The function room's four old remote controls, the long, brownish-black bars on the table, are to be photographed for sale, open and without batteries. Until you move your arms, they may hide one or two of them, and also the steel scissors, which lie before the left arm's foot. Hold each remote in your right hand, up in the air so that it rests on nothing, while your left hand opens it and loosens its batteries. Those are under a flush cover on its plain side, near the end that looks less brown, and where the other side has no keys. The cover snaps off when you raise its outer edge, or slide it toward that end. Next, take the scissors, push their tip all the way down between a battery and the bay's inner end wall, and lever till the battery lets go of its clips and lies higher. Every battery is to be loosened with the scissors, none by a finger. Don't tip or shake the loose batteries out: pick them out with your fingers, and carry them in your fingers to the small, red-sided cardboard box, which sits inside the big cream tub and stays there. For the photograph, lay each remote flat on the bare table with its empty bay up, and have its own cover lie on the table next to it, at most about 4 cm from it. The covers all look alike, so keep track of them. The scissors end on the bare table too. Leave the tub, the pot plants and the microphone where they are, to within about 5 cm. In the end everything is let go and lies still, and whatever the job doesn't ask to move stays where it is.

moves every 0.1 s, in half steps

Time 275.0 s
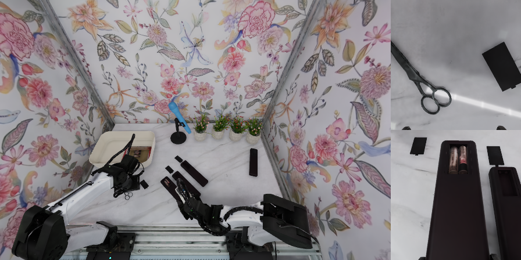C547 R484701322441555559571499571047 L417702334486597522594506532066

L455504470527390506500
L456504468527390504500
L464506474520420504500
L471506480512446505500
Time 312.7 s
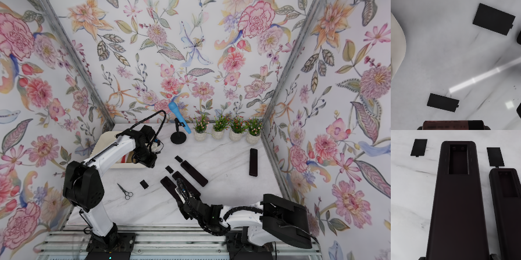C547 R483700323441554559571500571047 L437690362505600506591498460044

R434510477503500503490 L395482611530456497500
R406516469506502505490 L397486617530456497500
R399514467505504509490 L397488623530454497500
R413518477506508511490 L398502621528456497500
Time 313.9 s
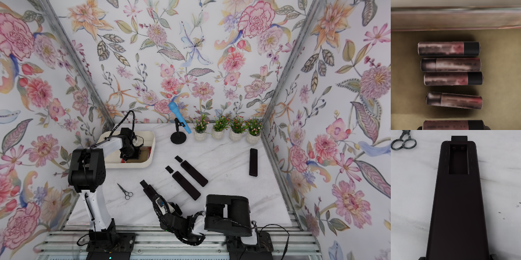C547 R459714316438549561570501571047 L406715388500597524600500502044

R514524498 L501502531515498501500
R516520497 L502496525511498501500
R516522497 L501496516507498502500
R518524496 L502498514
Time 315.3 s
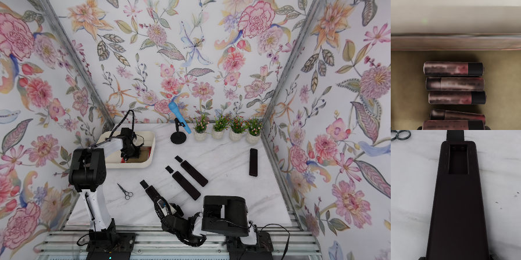C547 R461717316439550562571500570047 L405715391498596529600500504047

R500500500500500500514 L501498502501502497517
R500470500500500500513 L501450502501502497511
R501442497 L500402500
R509414503 L503360497
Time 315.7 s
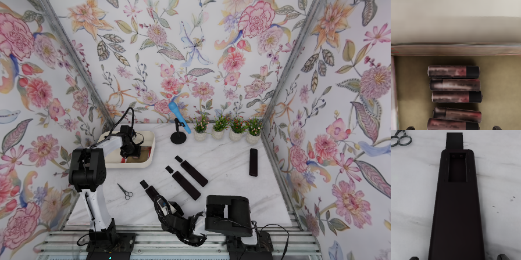C547 R461712316439549562572500570059 L405710393498596529600500504060

R517398507500504500500 L505336488
R560434525498514494500 L530354444492518501500
R604476544496524489500 L556384405482532502500
R642510558493532485500 L585440364472550503500
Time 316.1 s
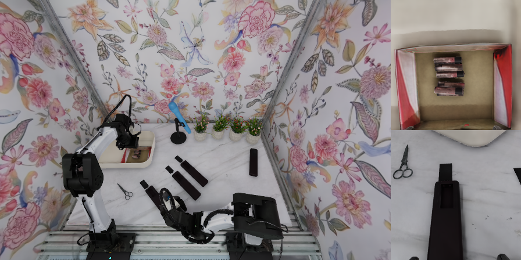C547 R469699319441546566576503565059 L410689390500596530600501497060

R660526567493536483500 L599474351468562504500
R653518565494536489500 L601494344467566502500
R647510560493534492500 L597504343465566503500
R645510559494534494500 L594502348469566501500
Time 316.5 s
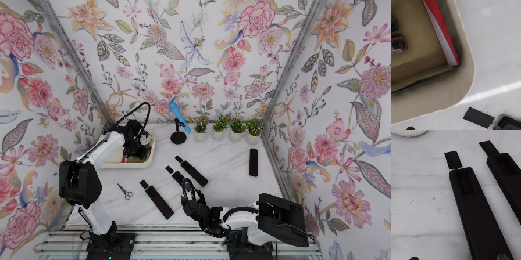C547 R494701330457548576588502548059 L427688370504599514593501464060

R644512557493532492500 L595500350469566501500
R642518551491530492500 L593498351471566501500
R639522546489526491500 L591498349471566501500
R634522543488522489500 L553496389477544501500
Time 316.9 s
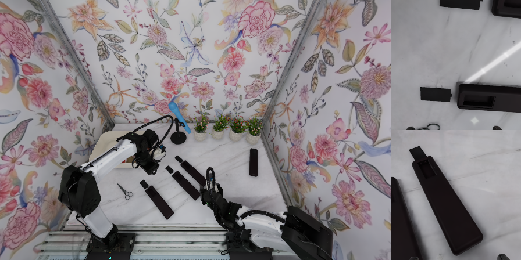C547 R518700341475548584597504526059 L445689350504600500575497434060

R628524541488518489500 L518492431485524499500
R625524538486516490500 L491492465491508499500
R621526537486514490500 L485492473493502498500
R617524536485512492500 L488492475493502498500
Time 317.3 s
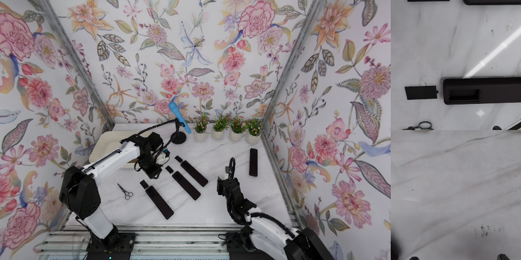C547 R540701350493550586600503506059 L447689347504600497571496430060

R613522538486510494500 L488492475493502498500
R608516543489510497500 L489492478
R603504553496508499500 L493494485
R599484567502508499500 L498498492
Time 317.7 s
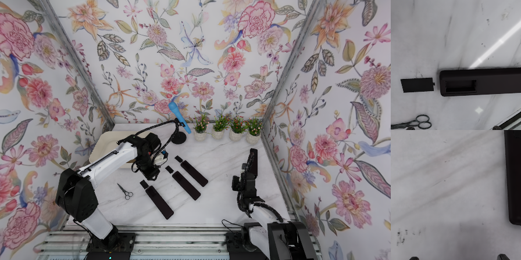C547 R567708355513560579599500484059 L446688344504600495571493429060

R602472577508510499500
R608468581510510499500
R615472579508514499500
R573476557508504499500
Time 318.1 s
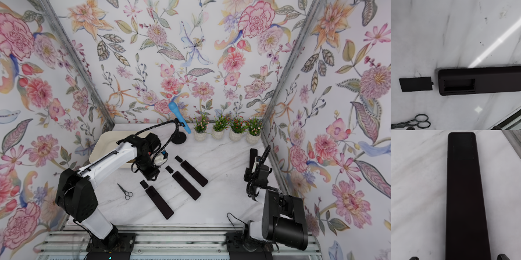C547 R587707365524560576595499470059 L446688344505600494570493429060

R529476537508496499500
R495482518506490500500
R490486514504490501500
R492488513503490501500
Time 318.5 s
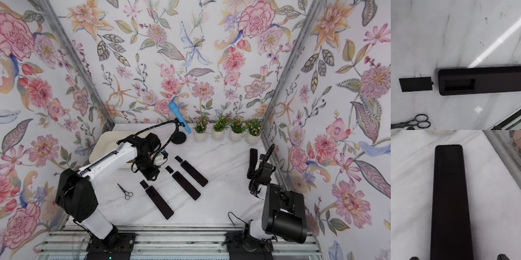C547 R590706367526558577595499469059 L446688344505600494570493429060

R491488511503490501500
R493488511502492499500
R495492506
hold
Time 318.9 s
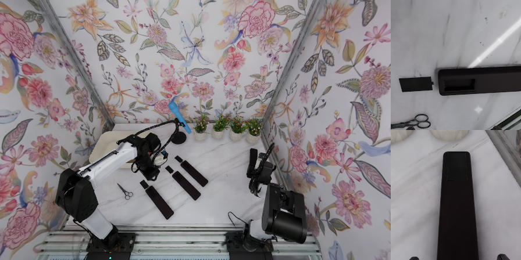C547 R589705368522557579596500473059 L446688344505600494570493429060

hold
hold
hold
hold
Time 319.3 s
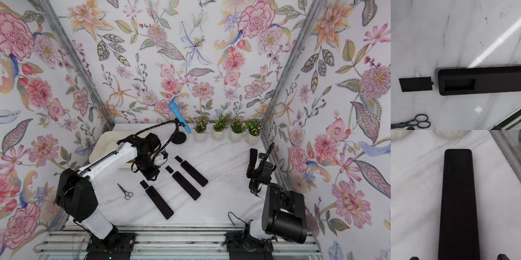C547 R588705368522558578596500473059 L446688344505600494570493429060

hold
hold
hold
hold
hold
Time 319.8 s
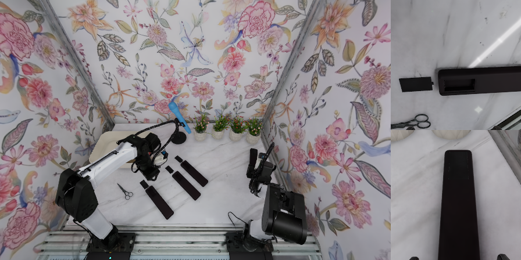C547 R588705368522558579596500473059 L446688344505600494570493429060

R506522519500500500512
R510542539500498500512
R511558541500498500507
R508558533
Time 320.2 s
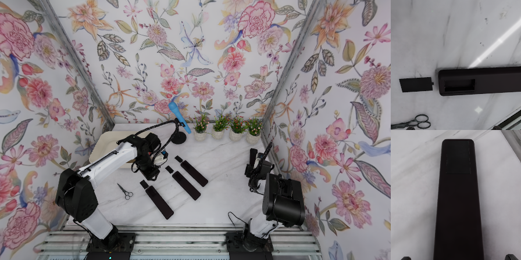C547 R589711371521561577596500473071 L446688344505600494570493429060

R503538522508498498500
R502524520511498496500
R502516514510498497500
R501516508508498498500
